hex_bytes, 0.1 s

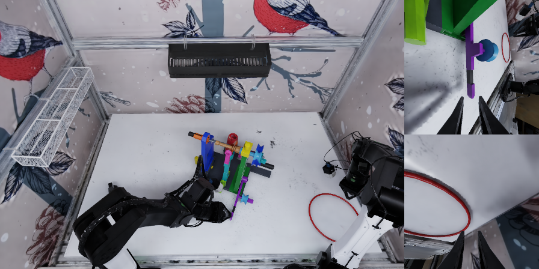R 564 828 400, 18 96 -19, 78 -2 63, 23. L 82 827 323, 73 67 11, 67 -68 -30, 25. Camera 876, 0 76 65, 100 0 0

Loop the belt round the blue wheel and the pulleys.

800800800800800800BD8800800800800800800BC4
